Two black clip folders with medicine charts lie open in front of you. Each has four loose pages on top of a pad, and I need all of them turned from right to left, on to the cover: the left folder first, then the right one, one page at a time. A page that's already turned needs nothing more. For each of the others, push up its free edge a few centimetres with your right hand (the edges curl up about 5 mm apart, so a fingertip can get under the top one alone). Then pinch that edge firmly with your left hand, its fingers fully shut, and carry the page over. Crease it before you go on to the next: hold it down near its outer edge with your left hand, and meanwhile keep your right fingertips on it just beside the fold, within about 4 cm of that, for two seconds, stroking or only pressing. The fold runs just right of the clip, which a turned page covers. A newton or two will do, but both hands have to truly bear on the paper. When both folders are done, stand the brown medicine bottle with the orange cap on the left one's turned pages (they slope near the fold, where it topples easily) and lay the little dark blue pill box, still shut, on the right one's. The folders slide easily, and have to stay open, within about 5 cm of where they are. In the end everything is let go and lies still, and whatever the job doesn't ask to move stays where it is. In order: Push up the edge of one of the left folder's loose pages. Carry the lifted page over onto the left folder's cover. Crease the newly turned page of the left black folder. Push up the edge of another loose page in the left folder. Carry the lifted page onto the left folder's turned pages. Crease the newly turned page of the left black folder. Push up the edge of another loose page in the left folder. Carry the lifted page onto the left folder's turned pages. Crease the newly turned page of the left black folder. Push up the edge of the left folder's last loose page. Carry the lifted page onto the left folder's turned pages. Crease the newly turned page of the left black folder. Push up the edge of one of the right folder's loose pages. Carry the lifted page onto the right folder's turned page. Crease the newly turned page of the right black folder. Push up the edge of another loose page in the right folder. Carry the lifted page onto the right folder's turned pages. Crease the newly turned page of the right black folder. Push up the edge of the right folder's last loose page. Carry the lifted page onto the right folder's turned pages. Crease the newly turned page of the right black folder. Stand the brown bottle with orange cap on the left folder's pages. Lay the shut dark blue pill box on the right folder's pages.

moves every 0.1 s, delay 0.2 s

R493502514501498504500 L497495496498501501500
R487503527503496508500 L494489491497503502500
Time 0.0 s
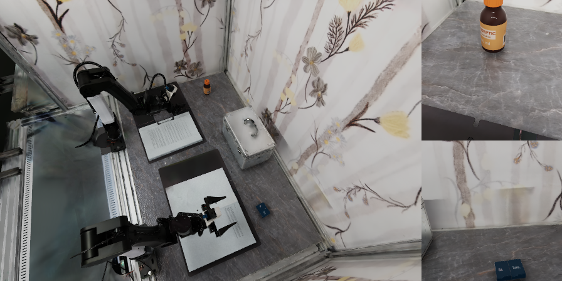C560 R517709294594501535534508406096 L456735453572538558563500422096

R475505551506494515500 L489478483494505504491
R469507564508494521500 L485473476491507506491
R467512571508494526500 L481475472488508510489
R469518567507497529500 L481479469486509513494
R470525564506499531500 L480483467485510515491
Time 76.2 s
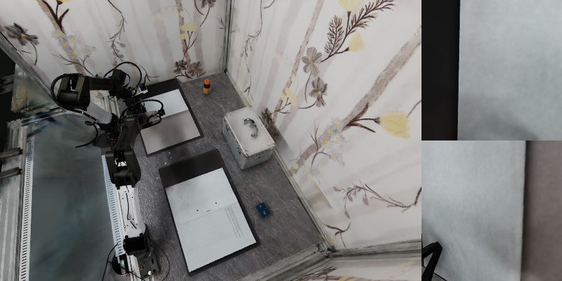C560 R415738425504576565530561427000 L395750461542587525539508408059

R495528495493501501500 L496508501502502504500
R495526495494501500500 L496508502502502504500
R496518495495500500500 L496508502503502504500
R498506498 L496508502503502504500
R500497501 L496507502503502504500
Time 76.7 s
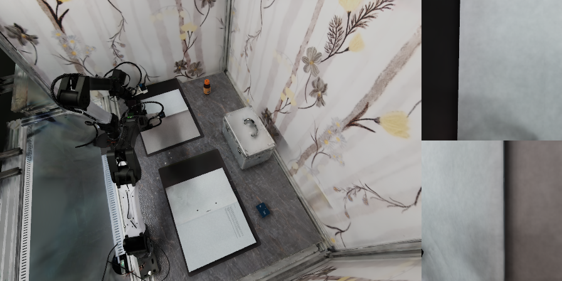C560 R414745424504579561529557423000 L395750461542587525539508408059

R501494503 L496508501502502504500
R502497502 L496508501502502504500
L496509501502502504500
L496508501502502504500
R499499502501500500500 L501497502504502502500
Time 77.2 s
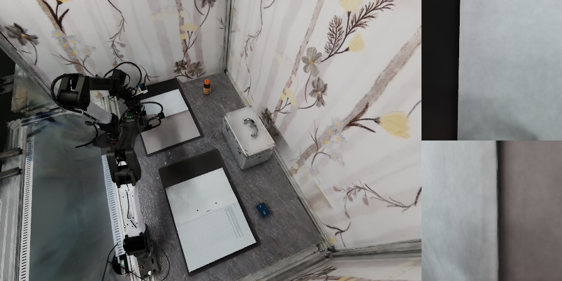C560 R413745424504580560529557423000 L395750461542587525539508408059

R498499504502500501500 L506485502507503500500
R498499506503500501500 L503483508506503500500
R498499508504500501500 L499481516506502500500
R497500510505500501500 L495488523505501500500
R497500510505500502500 L495491529506502499500
R497502510504500502500 L497499524507502499500
R496501510504500502500 L501503520508503499500
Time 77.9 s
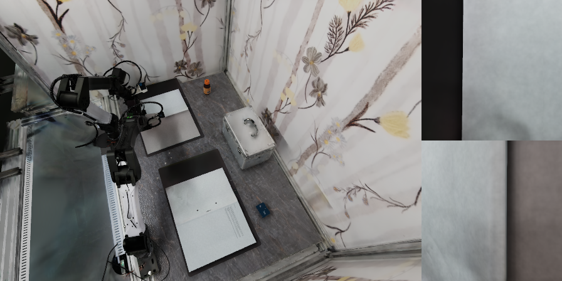C560 R413745426503578562529559425000 L394749462540589524539508408059

R497507508504500501500 L502504511507504500500
R498513506503500501500 L499510504505503503500
R499524498498500500500 L497511502504503504500
R500536489493500500500 L496512501503503505500
R500536487492500500500 L496512500502503505500
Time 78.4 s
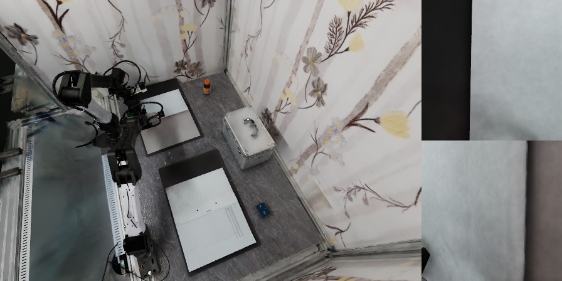C560 R412745428502575566528563427000 L394751463541588524539506408059

R500529488493500500500 L496512500502503505500
R500528488493499499500 L495513499501503505500
R500528487493499499500 L494514498501503506500
R500529487492499499500 L494515496501503506500
R500530486492499499500 L493516495500503506500
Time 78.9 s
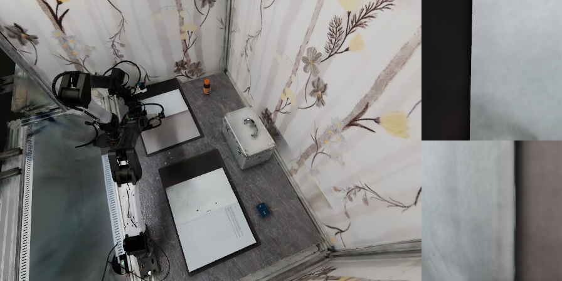C560 R412747428502576565527562426000 L394751463541588524539507408059

R501531485491500499500 L493516494499502507500
R501532485491500499500 L492518493499502507500
R501533484490499499500 L491518492498502508500
R501534483490499499500 L491519491498502508500
R501534483490499499500 L490520490497502508500
R501535482489499499500 L489521489497502509500
R501534483490499499500 L490520490497502508500
R501533484490499499500 L491519491498502508500
R500532484490499499500 L491518492498502508500
R500532485491499499500 L492517493499502507500
R500531485491499499500 L493516494499502507500
R500530486491500499500 L493515495500502506500
R500529486492500499500 L494514497500502506500
R500528487492500499500 L494514498501503506500
R500527487492499499500 L495513499501503505500
R500526488493499499500 L496512500502503505500
R500525488493499499500 L496511501502503505500
R500524489493500499500 L497510502503503504500
R499509497499500500500 L504498514508503500500
R498493505504500500500 L512485525514504495500
R499486505504500500500 L511478525514504495500
R499479504503500500500 L510473524513504497500
R499468503 L508463519510503497500
R499459503 L507453517510503498500
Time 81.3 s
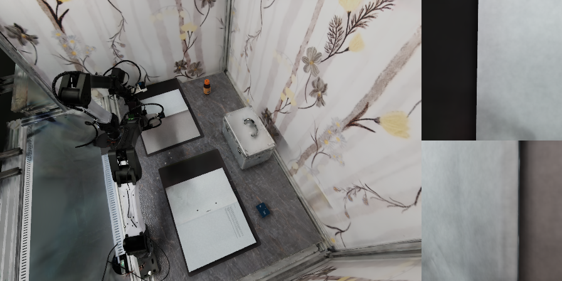C560 R412747428502575566527563427000 L394750464542587526539509408059

R499462501 L506454515509503498500
R500468498 L505463509506503498500
R500480495 L505477505503503498500
R500487495 L505483504503503498500
R500489497 L505485506505503498500
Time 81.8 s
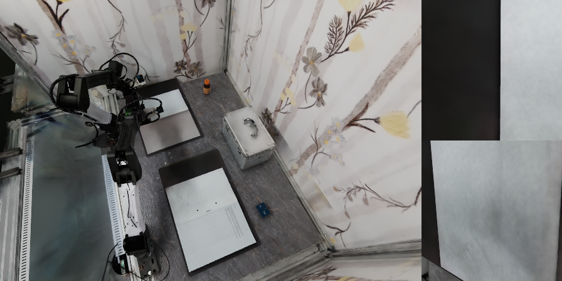C560 R412737430502574567527564428000 L395739467542586530538513409059

R500487499 L506484509506503497500
R500486500 L506483511507503497500
R500485500 L506483512508503497500
R500486501 L505485511507503498500
R500486501 L504489508506502498500
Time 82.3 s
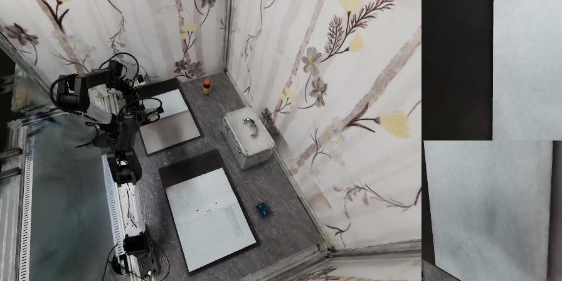C560 R412737429502575566527563427000 L395739466543586528538511408059

R500486501 L503494505504502499500
R500486501 L501498503
R499488501 L501499502
R499492501
R500498500
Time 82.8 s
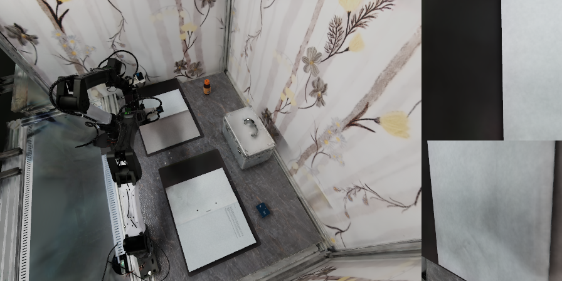C560 R412735429502575566527563427000 L396735469545583532536516408059

R500502500
R501503500
R501504500
R501503500
R501503500
R500503500
R500503500
R500503500
R501503500
R509501488500500500514 L502499492498499500500
R518499476501501499507 L505496484497500500500
R533493454501502498507 L512491467494500501500
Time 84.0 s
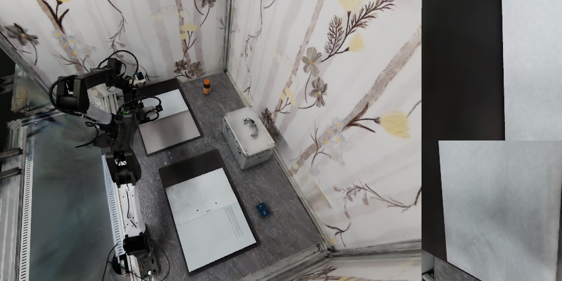C560 R412734429502574567527564428003 L397735469545583532536516408059

R545478446506503497500 L515489452491499501500
R556470443509504496511 L520489433486498502500
R559468444511504496508 L520490422482496503500
R556475444510503495511 L519493415478495504500
R553485440507502495508 L516494415477492505500
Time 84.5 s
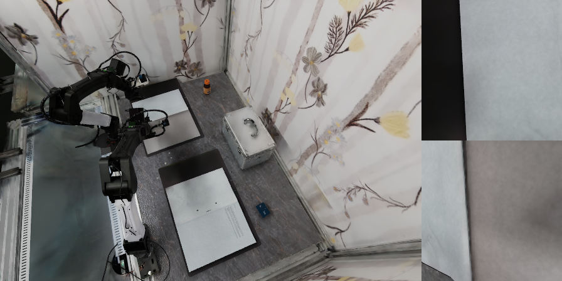C560 R428731402509575566524562426017 L408726451550582526527513405059

R551490438506501495512 L515493419478489506505
R550492437505500495508 L515490424480487507505
R549493437505500495511 L516490429482485507500
R547494437504499495507 L518492434484483507500
R546497435503498495511 L522494437485482506500
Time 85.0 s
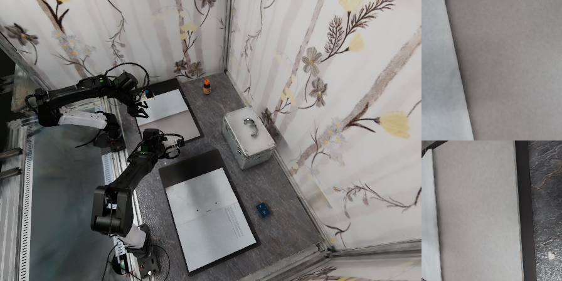C560 R451726373519569569521566428035 L420720412550587499515490402063

R545500434502497495508 L526495439486481505500
R544503433502497495511 L532493439487482502500
R542505434501496496508 L537490436487484500500
R540508434500495496511 L540489434487485498506
R538510434500493497508 L542488431486487497506
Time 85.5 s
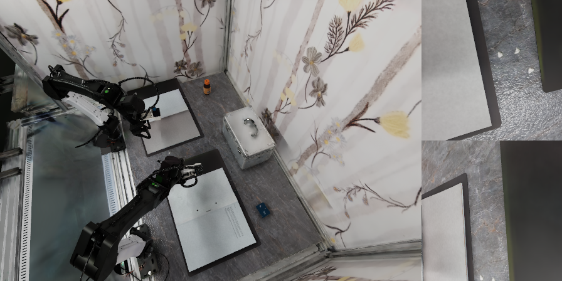C560 R475722342532563570519569430053 L428719380539591483520474405063

R534513434500492498511 L543488430486489497500
R532515435501491499508 L543489428486491497500
R530514438502490499511 L543490427485492497500
R530515440502489499508 L541491425485494497500
R533512443504489498511 L540492423485495498500
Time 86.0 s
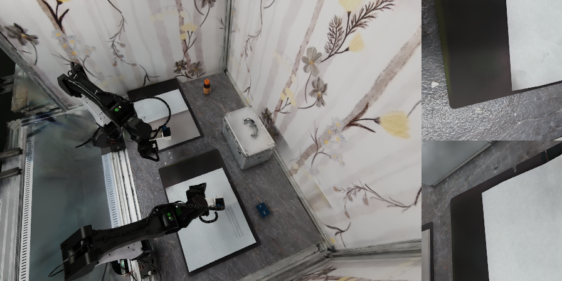C560 R497724310543561567515568428071 L442715349540587470524459412068

R537505444505489495508 L540493422485496499500
R539505444506490494511 L539494421484496499506
R539507444507491494508 L538496422484497500506
R532507453507491495508 L537497422485498500500
R525507462507492496505 L537498421485498500500
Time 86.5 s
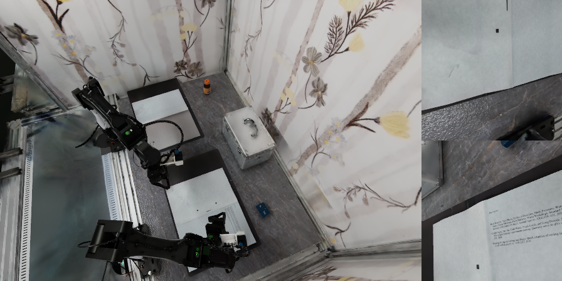C560 R517729280546560566515567428089 L456713316540579454524443422074

R514504478507492497500 L532499432487498500500
R508504487508494498500 L527502443489498501500
R501503497508495500500 L520504462493498501500
R497503503508495501500 L516505473495497501500
R496502506508496502500 L509508488498497502500
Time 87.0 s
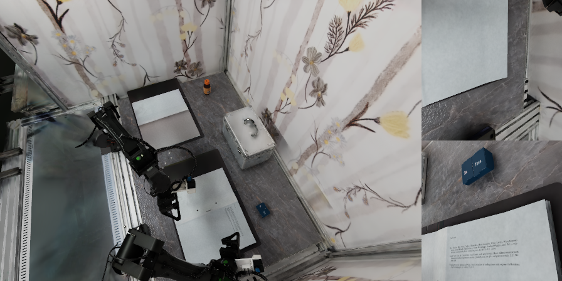C560 R527731266547557567521566428094 L468711288540570441523430433074

R496502506508496502500 L505509495500498502500
R496503505507497502500 L504511500501498502500
R497503505507497503500 L504511501502498501500
R497502504506498502500 L504512501502498501500
R498500503505499501500 L504512502502498501500
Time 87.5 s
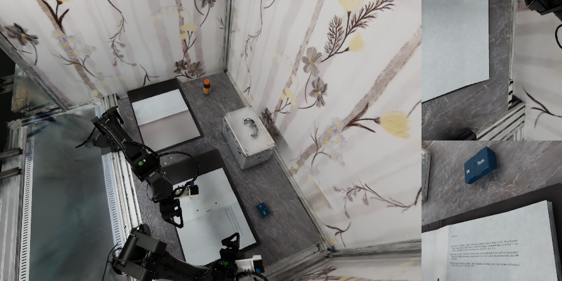C560 R526732267545556570523568430094 L469710284540568438523427435074

R498498502 L504511502502498501500
L504507502
L503503502
L503500502
L502498502
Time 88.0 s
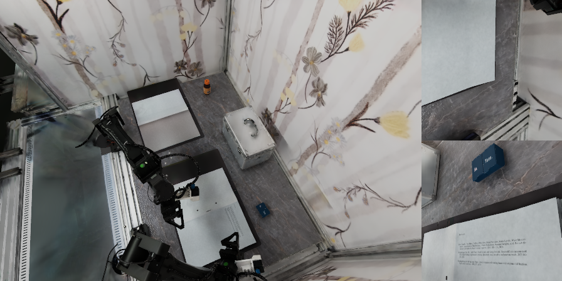C560 R526731268544553573524571434094 L469713284539569440525429434074

L502498502
L501498501
R500502499
hold
hold
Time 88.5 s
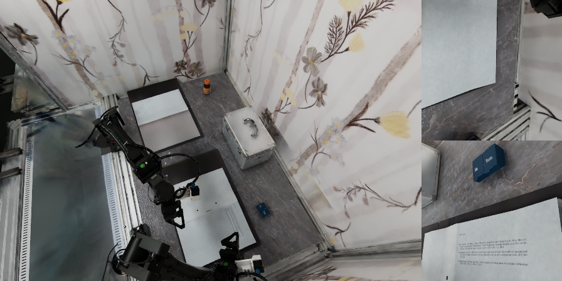C560 R526731267544553573523571434094 L470713284540569440525429434074

hold
R504511500499500499500
R509519500498499497500
R507525501
R503525502499500499500
R500519503
R500515503499500500500
R500512503
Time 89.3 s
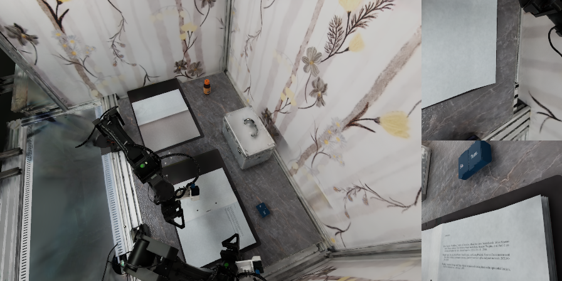C560 R526739267544553572524571434094 L470713284540570440525429434074

R499512503500500502500
R497511503500500503500
R496510503500501504500
R496510503499501505500
R495510502499501505500
